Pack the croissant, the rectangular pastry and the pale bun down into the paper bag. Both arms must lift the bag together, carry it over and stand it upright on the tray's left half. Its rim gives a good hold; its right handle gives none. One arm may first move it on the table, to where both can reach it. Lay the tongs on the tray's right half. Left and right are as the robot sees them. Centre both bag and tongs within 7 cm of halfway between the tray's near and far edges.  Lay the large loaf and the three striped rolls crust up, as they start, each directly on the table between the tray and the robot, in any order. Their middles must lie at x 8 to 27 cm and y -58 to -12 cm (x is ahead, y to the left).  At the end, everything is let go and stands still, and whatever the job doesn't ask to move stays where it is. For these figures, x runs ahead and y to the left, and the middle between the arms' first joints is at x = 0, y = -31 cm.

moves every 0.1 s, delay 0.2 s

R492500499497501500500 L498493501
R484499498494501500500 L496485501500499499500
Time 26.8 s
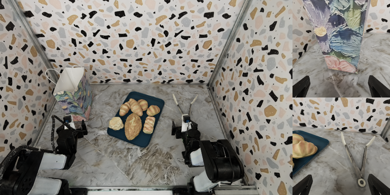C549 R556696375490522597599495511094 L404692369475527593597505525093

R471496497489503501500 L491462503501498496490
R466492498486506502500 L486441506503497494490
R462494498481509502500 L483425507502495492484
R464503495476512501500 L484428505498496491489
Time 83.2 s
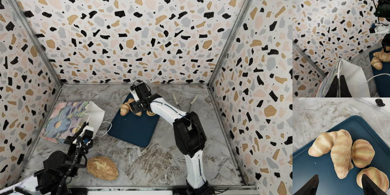C549 R492690399467579552583499555073 L440648341510494599582557496004

R494510506 L500500500500500499497
R489522512499503499500
R484532515499505499500 L500500500500500498497
R485539513500505499500
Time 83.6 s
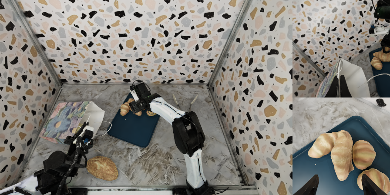C549 R491692400467579551583500555073 L440648341510494599582557496004

R489539511501504500500 L500500500499500498497
R492530506503503500500
R494524504504502501500
R497522501503501500495
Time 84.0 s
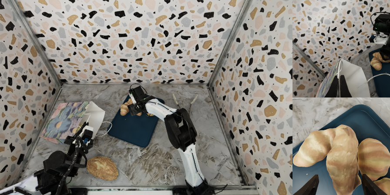C549 R488705404470582549585500552073 L440648341510494599583556496004

R498522499502501500495
R498519499502501500495
R498516497501501500495
R498513497501501499495
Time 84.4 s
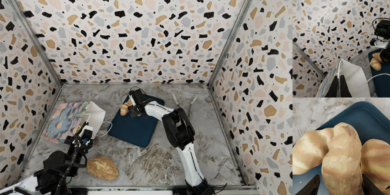C549 R488710405469580551586500551068 L440648341510494599583555495004

R499510496501501499495
R499509495500500499495
R499509495500500499495
R499509495500500499495
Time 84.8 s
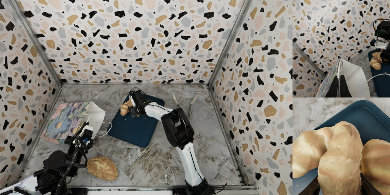C549 R487711406469580552586500551062 L440648341510494599583555495004

R499508495500500499495
R499508495500500499495
R499506495499500499495
R500505495499500499495
